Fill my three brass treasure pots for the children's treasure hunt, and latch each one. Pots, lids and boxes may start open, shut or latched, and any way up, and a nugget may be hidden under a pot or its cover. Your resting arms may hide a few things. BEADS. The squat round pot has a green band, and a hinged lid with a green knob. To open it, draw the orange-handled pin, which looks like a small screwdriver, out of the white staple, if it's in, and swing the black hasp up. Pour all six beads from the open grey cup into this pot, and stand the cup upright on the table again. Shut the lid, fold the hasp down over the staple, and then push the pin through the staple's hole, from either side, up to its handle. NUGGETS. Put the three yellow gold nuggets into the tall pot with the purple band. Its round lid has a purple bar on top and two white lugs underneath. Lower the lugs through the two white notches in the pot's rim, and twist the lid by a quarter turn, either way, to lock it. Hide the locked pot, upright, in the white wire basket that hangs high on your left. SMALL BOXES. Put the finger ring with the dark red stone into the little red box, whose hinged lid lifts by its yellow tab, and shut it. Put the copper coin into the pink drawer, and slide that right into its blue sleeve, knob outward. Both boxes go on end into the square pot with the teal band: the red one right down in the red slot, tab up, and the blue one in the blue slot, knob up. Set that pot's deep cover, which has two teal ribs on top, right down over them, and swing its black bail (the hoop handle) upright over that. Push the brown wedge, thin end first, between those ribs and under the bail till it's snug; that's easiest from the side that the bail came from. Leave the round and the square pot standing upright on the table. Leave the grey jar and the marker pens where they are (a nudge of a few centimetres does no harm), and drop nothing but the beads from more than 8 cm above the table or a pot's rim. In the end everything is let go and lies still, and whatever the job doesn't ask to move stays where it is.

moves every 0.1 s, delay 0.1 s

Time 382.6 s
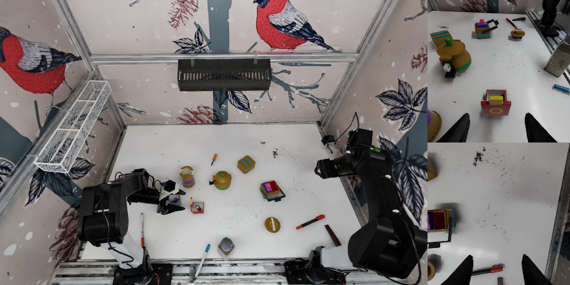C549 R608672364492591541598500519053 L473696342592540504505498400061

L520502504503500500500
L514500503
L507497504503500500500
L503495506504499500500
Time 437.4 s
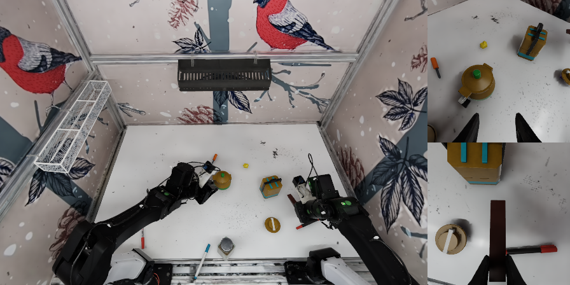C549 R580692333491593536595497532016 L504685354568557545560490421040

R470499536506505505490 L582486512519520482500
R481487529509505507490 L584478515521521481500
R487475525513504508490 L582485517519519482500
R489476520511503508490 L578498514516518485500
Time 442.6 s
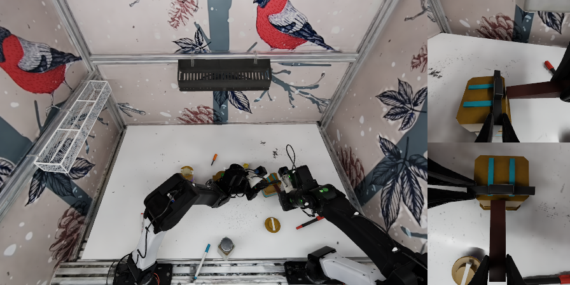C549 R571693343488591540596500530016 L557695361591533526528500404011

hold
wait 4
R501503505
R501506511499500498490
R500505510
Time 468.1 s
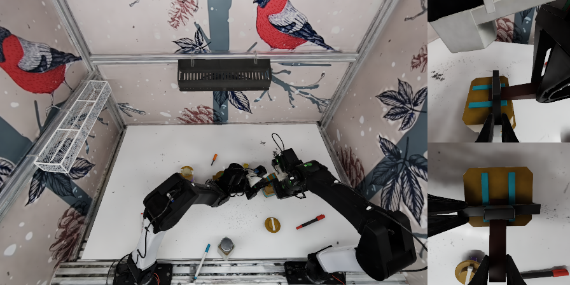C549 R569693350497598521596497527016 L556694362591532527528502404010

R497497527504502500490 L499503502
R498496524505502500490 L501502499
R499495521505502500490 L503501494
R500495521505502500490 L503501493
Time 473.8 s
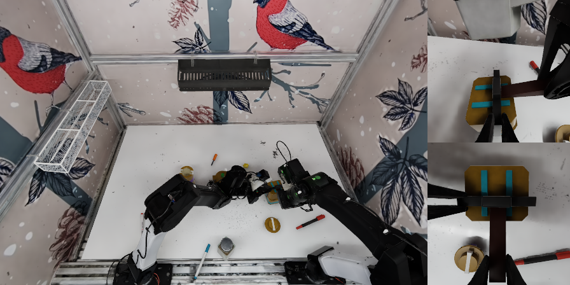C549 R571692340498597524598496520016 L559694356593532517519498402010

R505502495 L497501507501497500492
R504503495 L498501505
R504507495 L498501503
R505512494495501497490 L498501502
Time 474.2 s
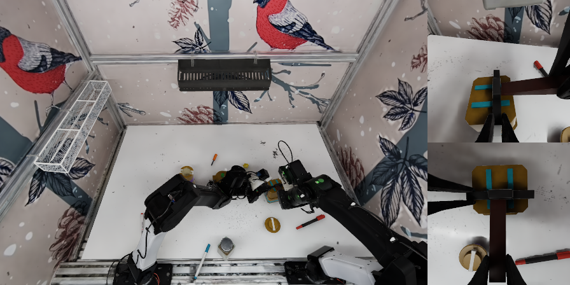C549 R571690340496596529598498521016 L559694357592532520522499402010

R505514493495501497490 L498502502
R505514493494501497490 L498502501
R504514493494501497490 L498502501
R504513493495501497490 L498502501
R505511493495501497490 L498502501
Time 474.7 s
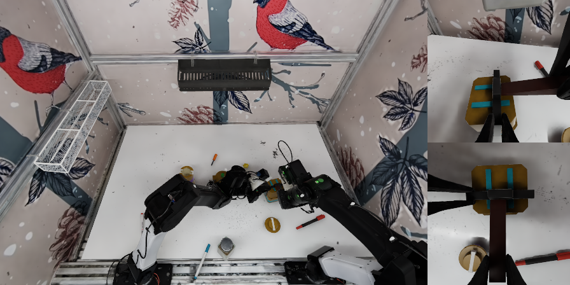C549 R571690340496596528598498521016 L559694357592532521522499403010

R504507493496501498490 L499502501
R504504493496501498490 L499502501
R504504493497501498490 L499502501
R504503493497500498490 L499502501
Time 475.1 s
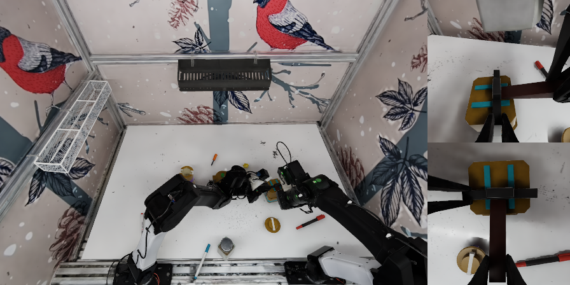C549 R571692340497596527598497520016 L559694357592532521522499403010

R503503493497500499490 L498502501
R502501494 L499502501
R502501494 L499502501
R501501495 L499502501
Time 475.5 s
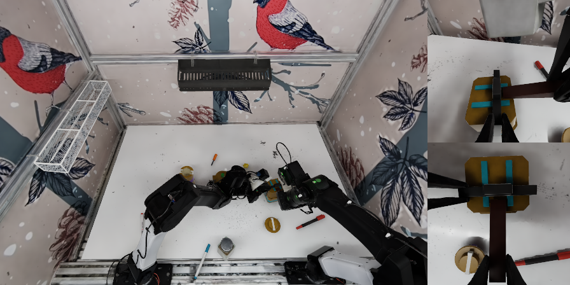C549 R571693340498596526598496520016 L559694357592532521522499403010

R500500497 L498502501
L499502501
L499502501
L499501501
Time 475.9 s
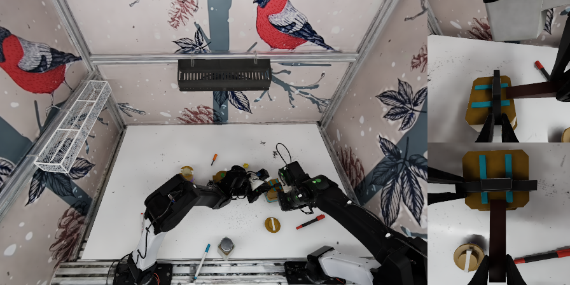C549 R572693339499597525598496520016 L559694357592532521522499403010

R502499497508497504490 L498501501499500500540
R504499495516495507490 L498501501499500500540
R503498497515495507490 L500497501500501499540
R498496504510495504490 L510466506507502490540
R493495512506496503490 L517444510512503484537
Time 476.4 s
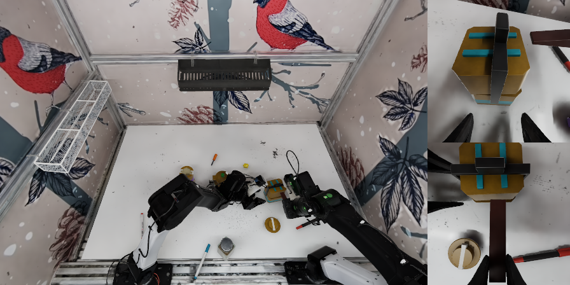C549 R575693335494594535598498521016 L553710355585549519526491404062

R493498511504496502490 L518443510513503484519
R494497509504497502490 L517444509512503484500
R495496508504497502490 L515450508511502486500
R496497507503498501490 L510464505509501489500
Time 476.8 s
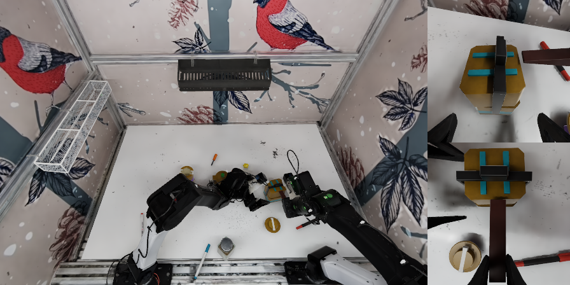C549 R574694336493593536597499523016 L556703357588543519524494403090

R497498504 L506480503506501493500
R498499503 L503493501503500496500
hold
L500502500
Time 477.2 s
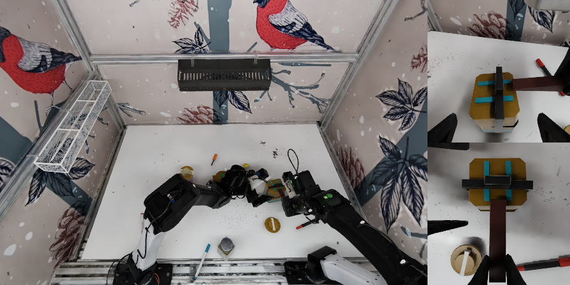C549 R573693338491592538597499524016 L558695358592534521523498403090

L500505499
L499507499
L499508499
L499508499
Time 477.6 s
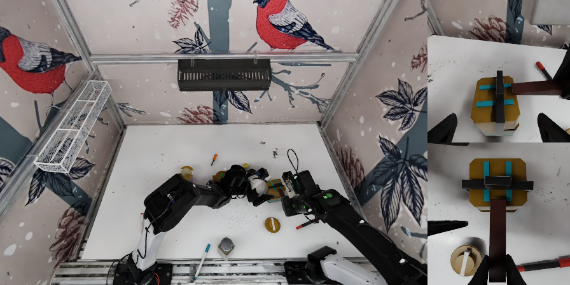C549 R573693338491592538597499524016 L558694358592532521523499403090

L499508499
L499508499
L499507499
L500511500502500496500
L501515501505500491500
L500532500504499492500
L500542498501499494500
L506532499501500496500
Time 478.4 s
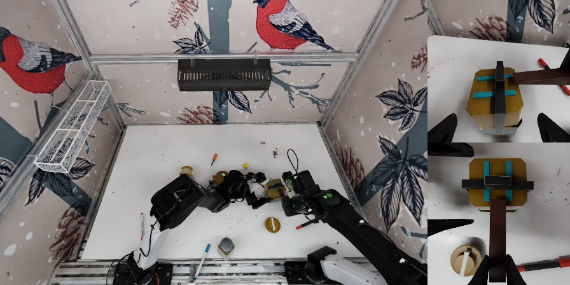C549 R573693338491592538597499524016 L558702358593528522524499403090

L512518502501500495500
L517504504503500495500
L524496505504500494500
L520493503504500495500
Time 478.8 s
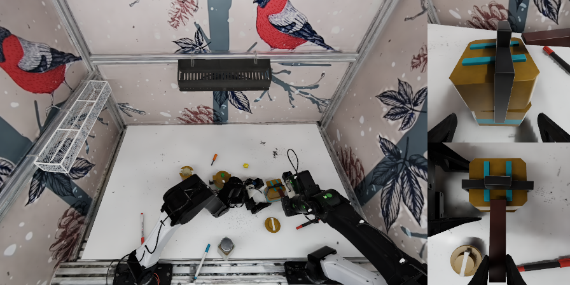C549 R573693338491592538597499524016 L559711358594527522524497403090

L513494502502500497500
L506497502
L505497503
L505497503
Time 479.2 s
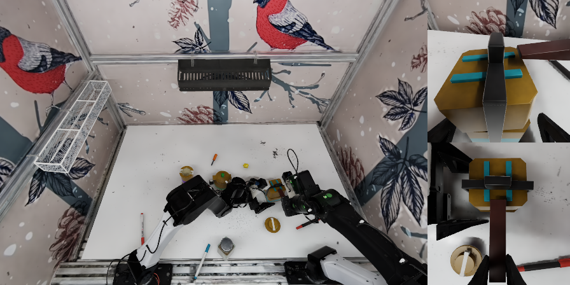C549 R573693338492592538597499524016 L563710358594525522523498403090

L504497503
L504499502
L502501500
L501502500
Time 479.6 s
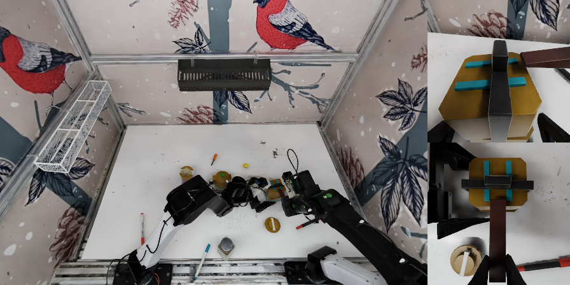C549 R573693338492592538597499524016 L563709359595523522523499403090

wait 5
L501495499501501499500
L502490499502501498500
L502491499
L501491500
L501491500
L501492500
L501492500501500499494
L501492501501500499494
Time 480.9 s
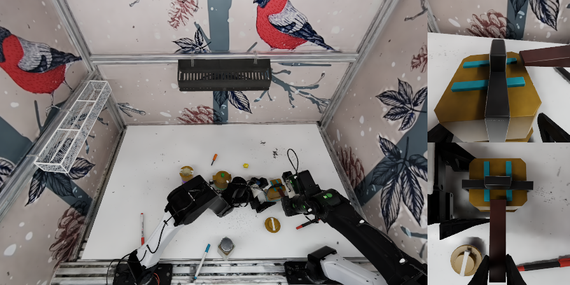C549 R573693338492592538597499524016 L564710359595523522523499403089

L501492500501500499488
L500492501501500499488
L500493501501500499488
L500493501501500499488
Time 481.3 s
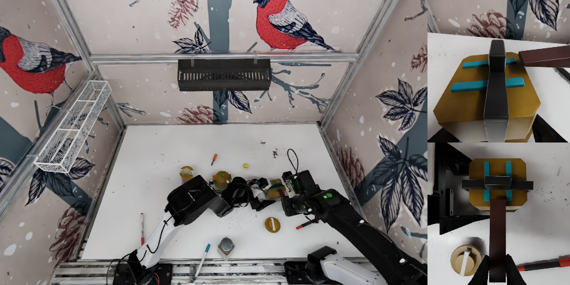C549 R573693338492592538597499524016 L564710359595523522523499403073

L500493501501500499488
L500493501501500499489
L500494500501500499493
L500494500501500499494
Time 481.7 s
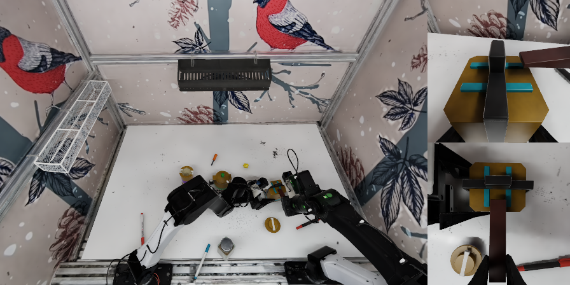C549 R573693338492592538597499524016 L564709359595523523523499403062

L500494501501500499494
L500494500501500499504
L500494500
L500495500
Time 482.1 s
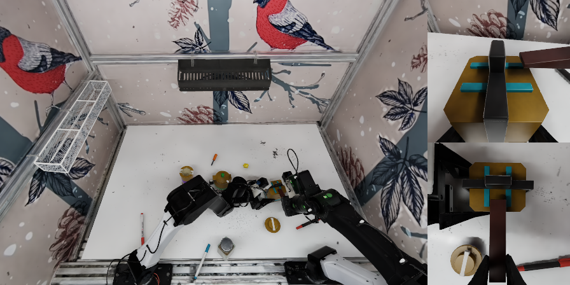C549 R573693338492592538597499524016 L564709359595524523523499403062

L500495500
L500495500
L500495501
L500496500
L500497500
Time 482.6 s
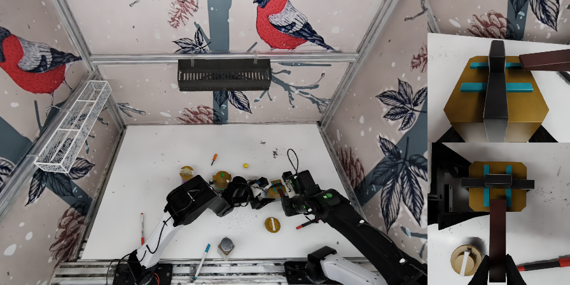C549 R573693338492592538597499524016 L564709359595523523523499403062

L500498500
L501497501
L501497501
L501497501
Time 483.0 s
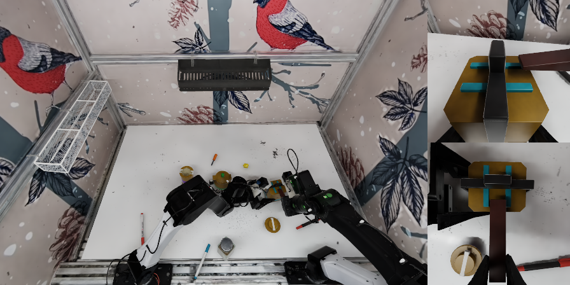C549 R573693338492592538597499524016 L564709359595523523523499403062

L501498501
hold
hold
hold
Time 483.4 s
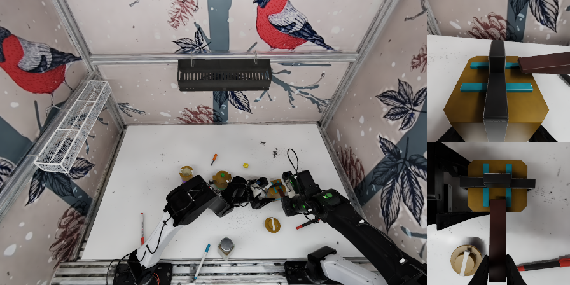C549 R573693338492592538597499524016 L564708359595522523523499403062

hold
L500503500499500501500
L500506500499500502500
R499502503499500501490 L501507499
R497505506498501501490 L501509499499500503500
R497508507497501501490 L501509499499500503500
R497509508496501501490 L501509499499500503500
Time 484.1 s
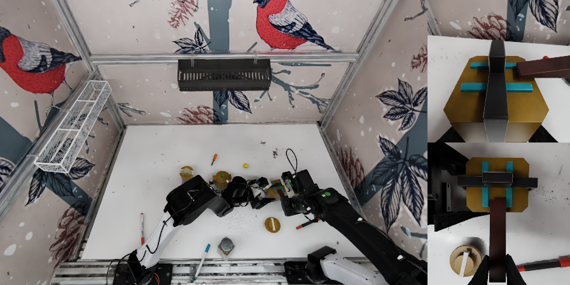C549 R573694338492593535597499524016 L564708359595522523524500403062

R498505507 L501508499498500502500
R498503504 L502506498
R499502501 L502505498
L502505498
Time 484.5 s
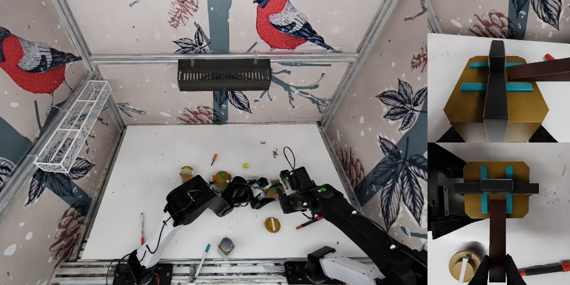C549 R572695340493594534597499523016 L564709359594524524524500403062

R499502500 L502505498
R499502500 L502505498
L502504498
L502504498
L502504498
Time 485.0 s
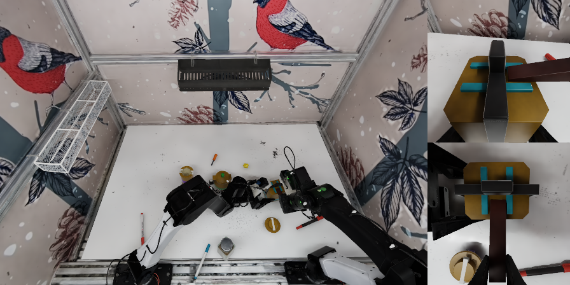C549 R572696340492594533597500523016 L564709359594524524524500403062

L502503499
L501503500
L500503500
R500501498 L499504500
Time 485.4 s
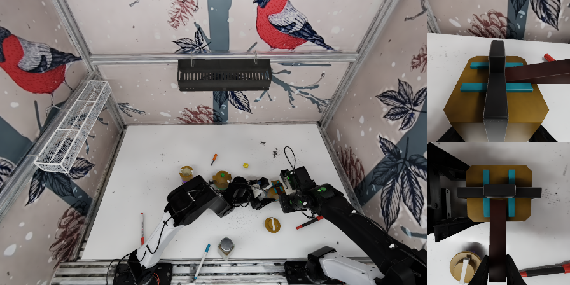C549 R572696340492594533597500523016 L564709359594524523524500403062

L499503500
L499503500
L499503500
L499503500
